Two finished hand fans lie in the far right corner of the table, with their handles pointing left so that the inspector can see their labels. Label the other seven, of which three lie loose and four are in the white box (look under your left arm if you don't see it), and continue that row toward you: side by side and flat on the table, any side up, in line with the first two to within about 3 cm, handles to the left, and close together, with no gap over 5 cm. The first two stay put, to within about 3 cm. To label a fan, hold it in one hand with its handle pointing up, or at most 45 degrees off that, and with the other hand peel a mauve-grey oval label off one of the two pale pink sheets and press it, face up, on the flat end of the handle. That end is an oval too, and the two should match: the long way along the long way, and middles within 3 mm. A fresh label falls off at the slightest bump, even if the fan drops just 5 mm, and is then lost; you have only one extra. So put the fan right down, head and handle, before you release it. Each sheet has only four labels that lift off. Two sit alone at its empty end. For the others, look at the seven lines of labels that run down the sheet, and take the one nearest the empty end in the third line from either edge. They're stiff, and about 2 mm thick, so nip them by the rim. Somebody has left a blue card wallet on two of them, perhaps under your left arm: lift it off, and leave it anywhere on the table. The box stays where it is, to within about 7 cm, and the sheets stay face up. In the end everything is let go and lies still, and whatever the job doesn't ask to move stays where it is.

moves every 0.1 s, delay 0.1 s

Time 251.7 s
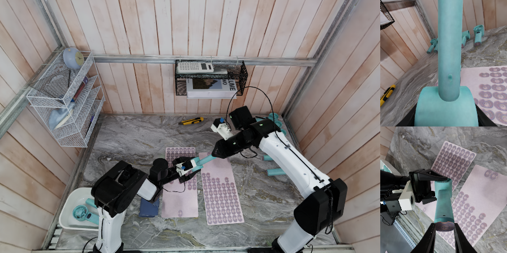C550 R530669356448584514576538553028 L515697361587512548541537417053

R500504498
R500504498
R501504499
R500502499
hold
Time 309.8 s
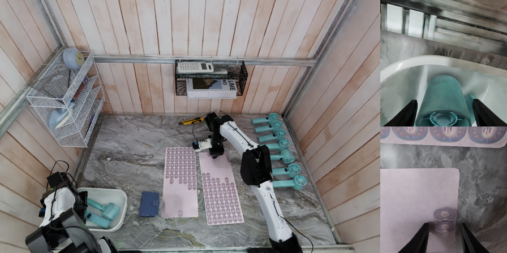C550 R537722390497600499491501600046 L395714312482598505478491597071

R499503500
R499503500
R500503500
R500503500
R499503500
R499503500
R499503500
R500503500
R500503500
R500500500
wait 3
R500500500500500500479 L501498499500500500460
R500500500500500500479 L501497499500500500460
R500500502501500500488 L501497498500500500460
L501497499500501500460
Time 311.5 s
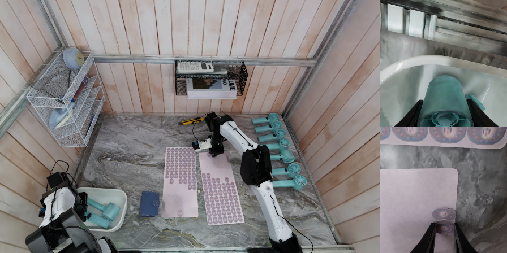C550 R537722390497600499491501600028 L395714312483598505478492597054

L501497499500501500460
L501497500
R501495500 L500497500
R501489500502500500500 L500497501
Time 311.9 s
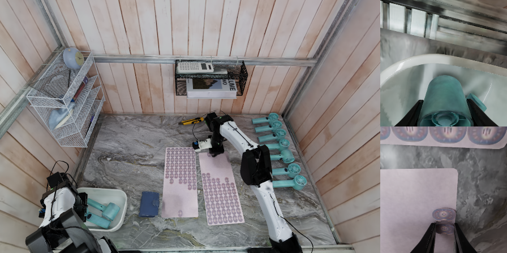C550 R537722390497600499491501600028 L395714312483598504478492597054

R500484499503500501500 L501487500
R500479498503501501500 L502478499
R499472495504502503500 L503466498
R497465491504503504500 L505461496
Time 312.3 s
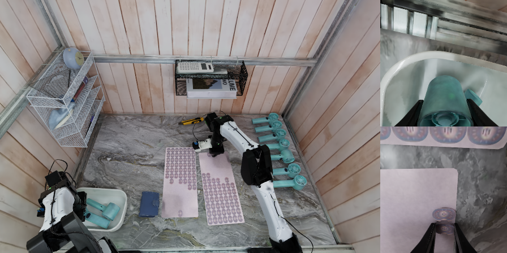C550 R537722390496600499491500600028 L395710312482598505479491597054

R495456483504506507500 L508460493
R491449478505508510500 L511461491497500497490
R485438478508510513500 L522466494495501494490
R478430481510511516500 L532470498494501491490
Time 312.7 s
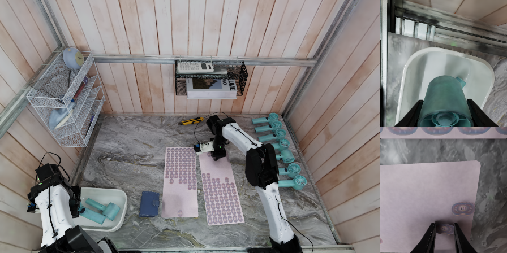C550 R539720383495600497496503600028 L395696312480598507479488597054

R476433484511511516500 L543480504492501487490
R478441484509510515500 L548489507492500484490
R482449484507509514500 L551496509491499482490
R486459490506507511500 L538501504492497485490
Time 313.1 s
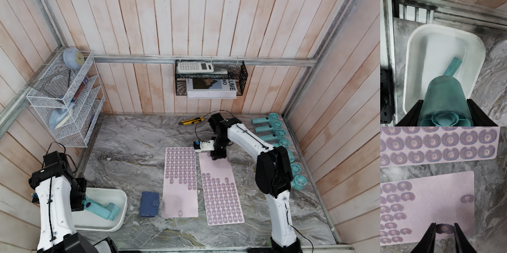C550 R534708376485599503504497600028 L406687315488599504483494598054

R486459489506507511500 L538501506492497485490
R486456487506507512500 L541501508493497485490
R485451482506508513500 L548501512492498483490
R486453488507506511500 L539502509493498486490
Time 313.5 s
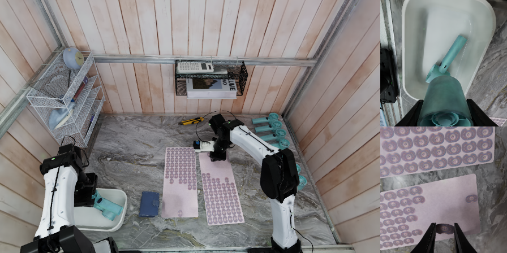C550 R533704372480598505510497599028 L416687318499600498484502599054

R485452488507506512500 L539502507492497485490
R486454486506507512500 L542503508492497484490
R487455481505507512500 L550503511491499482490
R488457485506506511500 L541503507492499485490
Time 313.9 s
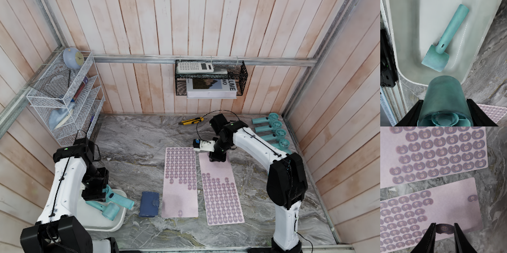C550 R530698368475597508516496599028 L426687323510599494487508599054

R487455485506506511500 L541502507491498485490
R487455484506507512500 L543502507490497484490
R487454481506507513500 L551502510489498483490
R489457485506506511500 L542503506491498485490
